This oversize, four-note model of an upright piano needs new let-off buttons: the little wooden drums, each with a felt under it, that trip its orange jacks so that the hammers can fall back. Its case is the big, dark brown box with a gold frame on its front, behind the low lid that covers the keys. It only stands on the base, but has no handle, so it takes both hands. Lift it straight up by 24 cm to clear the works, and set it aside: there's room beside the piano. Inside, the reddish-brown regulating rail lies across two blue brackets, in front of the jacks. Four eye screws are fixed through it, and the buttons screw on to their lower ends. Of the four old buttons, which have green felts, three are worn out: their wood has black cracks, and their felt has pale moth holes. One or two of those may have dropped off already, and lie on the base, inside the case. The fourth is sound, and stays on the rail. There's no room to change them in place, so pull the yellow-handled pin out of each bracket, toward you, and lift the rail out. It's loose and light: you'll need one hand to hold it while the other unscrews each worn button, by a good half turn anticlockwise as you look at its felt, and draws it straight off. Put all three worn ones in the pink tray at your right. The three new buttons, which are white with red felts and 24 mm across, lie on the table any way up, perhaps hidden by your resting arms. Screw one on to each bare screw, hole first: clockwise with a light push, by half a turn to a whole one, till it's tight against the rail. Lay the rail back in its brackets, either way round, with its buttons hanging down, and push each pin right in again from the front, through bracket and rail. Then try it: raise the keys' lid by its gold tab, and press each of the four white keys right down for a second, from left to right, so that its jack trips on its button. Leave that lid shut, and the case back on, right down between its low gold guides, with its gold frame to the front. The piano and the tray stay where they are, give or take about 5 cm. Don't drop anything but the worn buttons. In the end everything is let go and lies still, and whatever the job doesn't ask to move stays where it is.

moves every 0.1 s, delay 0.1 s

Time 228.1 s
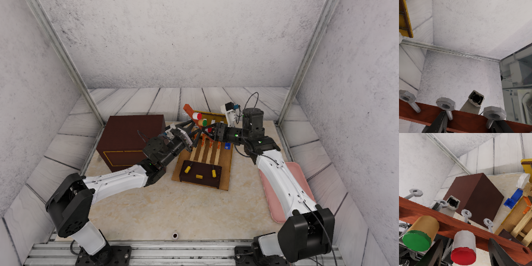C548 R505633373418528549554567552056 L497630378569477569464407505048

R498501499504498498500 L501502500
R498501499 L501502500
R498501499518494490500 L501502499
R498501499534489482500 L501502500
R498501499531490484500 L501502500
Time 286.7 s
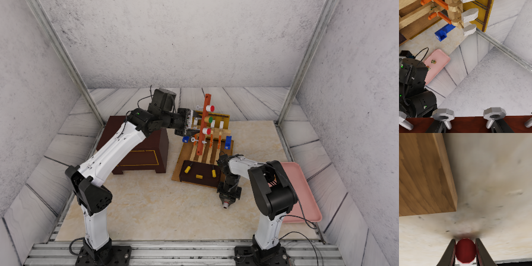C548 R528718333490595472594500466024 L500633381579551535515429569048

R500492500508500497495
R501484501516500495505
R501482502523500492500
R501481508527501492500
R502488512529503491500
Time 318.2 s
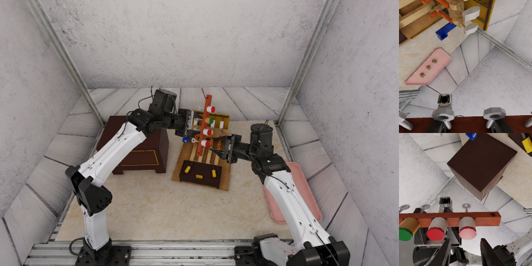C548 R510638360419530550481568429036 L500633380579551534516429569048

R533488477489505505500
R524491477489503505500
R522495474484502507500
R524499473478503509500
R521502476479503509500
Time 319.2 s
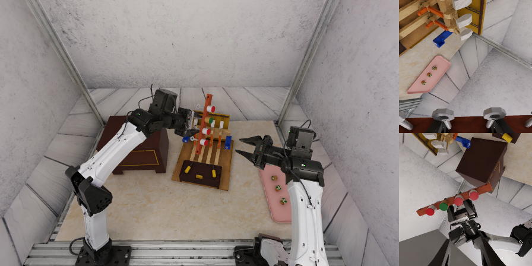C548 R533627347424530558456542420036 L500633381575553541523422559048

R500510485518486486500 L499513496521503522490
R496510489539479473500 L496513496521502522490
R496507492551476466500 L493512497522502522490
R496506494558474462500 L493508497523502521490
R497506495561474460500 L494501498525502520490
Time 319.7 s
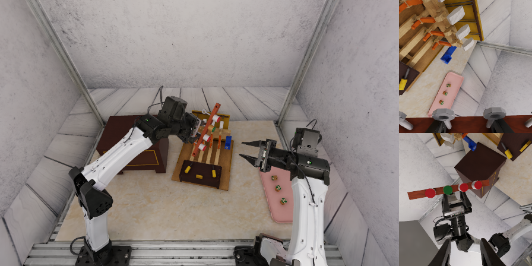C548 R534628345423532555490579440036 L501640380563560550545420539048

R497506495562473459500 L495497499526502519490
R497506495563473459500 L496496499527502519490
R497506496564473459500 L496497500526502519490
R498505496564473459500 L496497501526502520490
R500521497545481464500 L495496501526501519490
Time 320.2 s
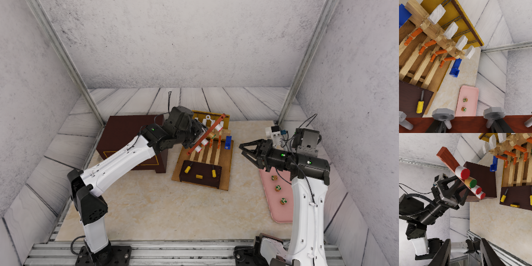C548 R534628345422531555547587517036 L501643379553557563564425514048

R501536497527491469500 L495495501526501519490
R502537497512498479500 L494492501521500514490
R505543499505503480500 L495490501521501513490
R509547503502506480500 L495490501522501514490
R508543503499506484500 L495491499518500512490
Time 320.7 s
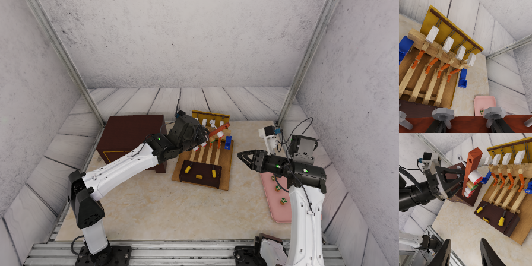C548 R534637344430540559569560541036 L501646379545550574578437496048

R512545503499508483500 L496492498519500513490
R515546504500510481500 L496493498521500514490
R512540502499508485500 L495494498517500512490
R514542502500509484500 L496496499518500513490
R518544504501511482500 L496496500520500514490
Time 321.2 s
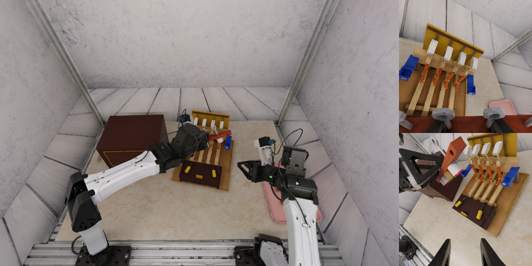C548 R538649343444550566582544536036 L501647379540543581586451483048

R521553503501512479500 L496504500522500518490
R525554503501514478500 L497509499523500520490
R527548505503514478500 L498516502521499519490
R528543505504514479500 L499523504519498519490
R524535505503512483500 L499522506516497515490
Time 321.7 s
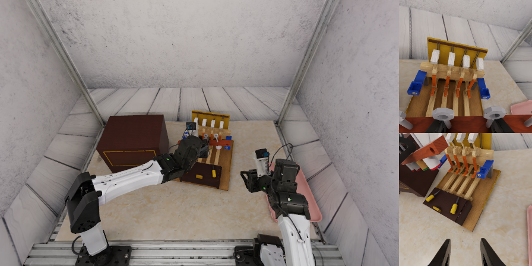C548 R544666343466558574594521526036 L501655379535532588593476472048

R523531504502512484500 L502532508511496514490
R521529503502511485500 L502541509508496514490
R521530501502511486500 L502545509506496513490
R518526500501509489500 L501539505504496511490
R513518500500507492500 L501530510503497508490
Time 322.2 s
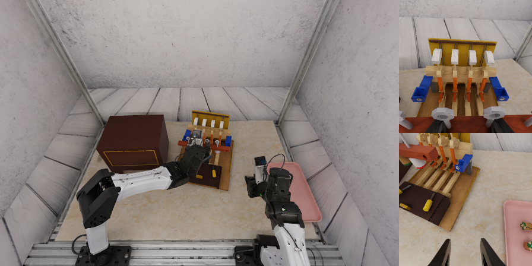C548 R551675343485559580599504516036 L502668383528528592596493473048

R508511501499505495500 L501520513503497505490
R505510500499503497500 L502516516503498503490
R504511499498502499500 L502513516502498503490
R503512498497502499500 L501509516502498502490
R503513498497502499500 L501506513
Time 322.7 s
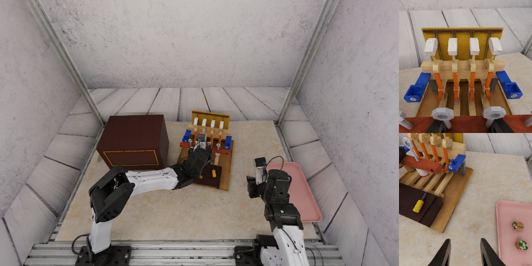C548 R552675344488557581599500515036 L503674388525528593597497474048

R502511498497502500500 L503506510
R502507498 L503508509
R500503499 L503509509
L503510509
L502509507
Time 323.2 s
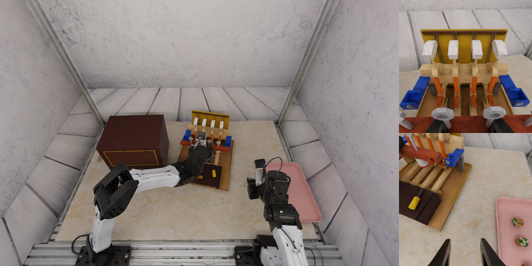C548 R553678344490560580599500513036 L504675391525527593597497475048

L502507504
L501506502
L501505501
L501505501
L501505501
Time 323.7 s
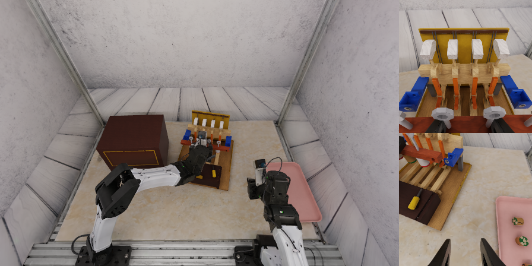C548 R553678344490559580599500513036 L504675392525527593597497475048

L500505501
L500504501
hold
hold
hold
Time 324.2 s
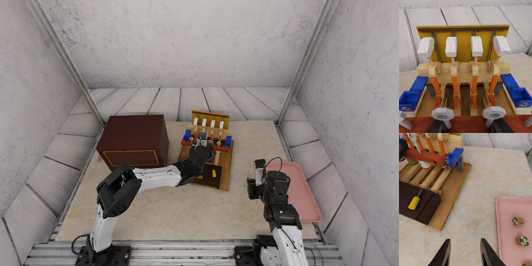C548 R553678344490559580599500513036 L505677392525527593597498474048

hold
L503501509493499501490
L506502518487499502490
L507504524481499503490
L504513520478500504490
L501524511478501506490
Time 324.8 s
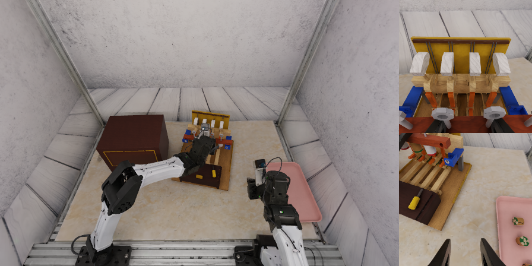C548 R553678344490559580599500513036 L509670401524533591597494476048

L499536501480501507490
L499539496483501507490
L499535496486501506490
L499525497490501504490
L498518498493500502490
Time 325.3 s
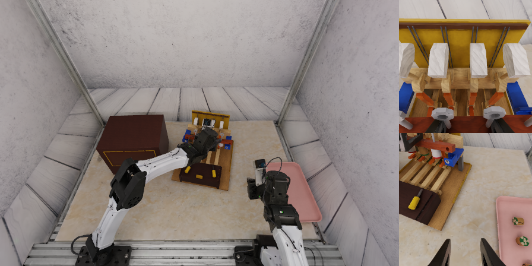C548 R553678344490559580599500513036 L510679404523548585597497476048

L497514498495500501490
L498514498496500500490
L499515498497500500490
L499514498497500500490
L499513498497500500490
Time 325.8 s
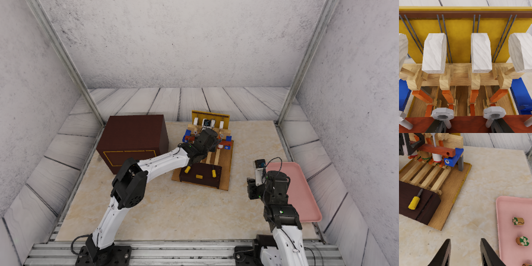C548 R553678344490559580599500513036 L509680404523549584597496476048

L498513498497500500490
L498512498497500501490
L498512497497499501490
L498512497497499501490
L498511497
L498509497
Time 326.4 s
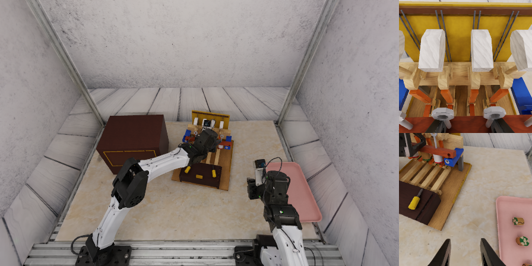C548 R553678344490559580599500513036 L510681404523550584597496476048

L498508497
L498508497
L498508497
L498508497
L498507497
L498507497
L498507497
L498507497
L498507497
L498507497
L493507499
L488507501
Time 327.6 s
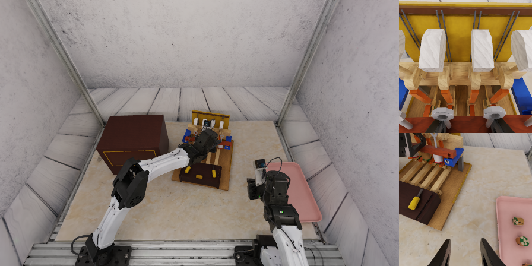C548 R553678344490559580599500513036 L510681404523549584597496476048

L484507503498500502490
L481506505498499502490
L481506506497498502490
L483506506497497502490
L486505506497497502490
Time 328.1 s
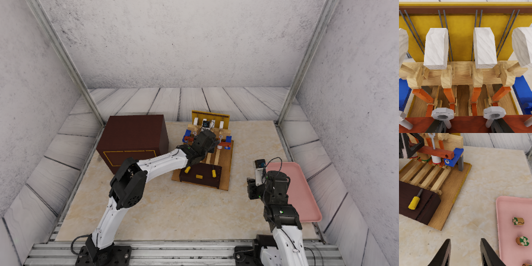C548 R553678344490559580599500513036 L508681404524548584597497475048

L487505505497498502490
L490509505498498502490
L491514506499498502490
L493513509501498503490
L494513511501498503490
L495514514502498503490
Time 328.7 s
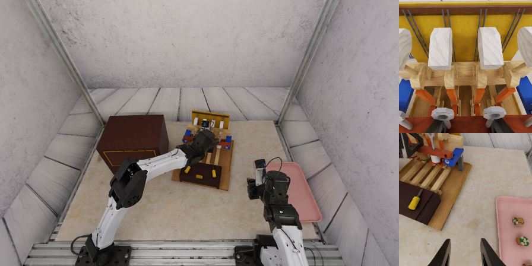C548 R553678344490559580599500513036 L507682405523548585597498475048

L496513517503498503490
L498512514504498503490
L498512510504499502490
L497512507504499502490
L497512504505499502490
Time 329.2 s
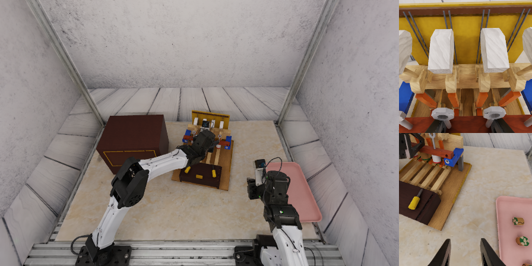C548 R553678344490559580599500513036 L507682406521545587597499476048

L497513502505500502490
L497513500504500502490
L497511499510500499490
L497512498516501497490
L497512499513501498490
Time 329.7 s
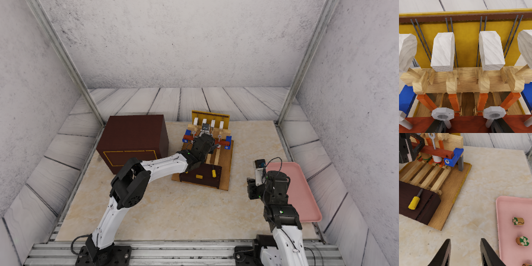C548 R553678344490559580599500513036 L507682406523532592597500476048

L499513500507500500490
L499514501501499503490
L498515501500499504490
L498516501499499504490
L498513500500499506490
